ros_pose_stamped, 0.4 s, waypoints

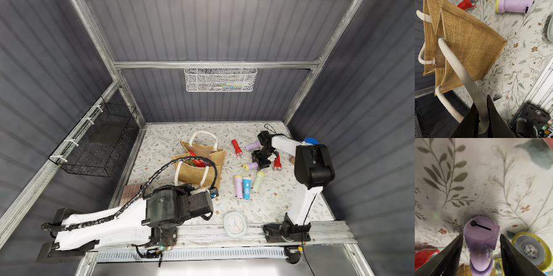R 353 -253 19, -6 14 -99, -97 -25 2, 57. L 135 128 221, 60 -10 -80, -79 -23 -56, 10. Camera -51 61 796, 63 -1 -78, -2 -100 0
right_pose: {position: {x: 0.3534, y: -0.2526, z: 0.0193}, orientation: {x: -0.788, y: 0.611, z: 0.067, w: 0.039}}
right_gripper: {position: 0.0572}
left_pose: {position: {x: 0.1345, y: 0.1275, z: 0.2211}, orientation: {x: -0.734, y: 0.599, z: -0.278, w: 0.157}}
left_gripper: {position: 0.0097}

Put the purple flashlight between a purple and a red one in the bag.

right_pose: {position: {x: 0.3573, y: -0.2511, z: 0.0093}, orientation: {x: -0.788, y: 0.611, z: 0.064, w: 0.045}}
right_gripper: {position: 0.0000}
left_pose: {position: {x: 0.1322, y: 0.1280, z: 0.2165}, orientation: {x: -0.744, y: 0.594, z: -0.267, w: 0.149}}
left_gripper: {position: 0.0000}
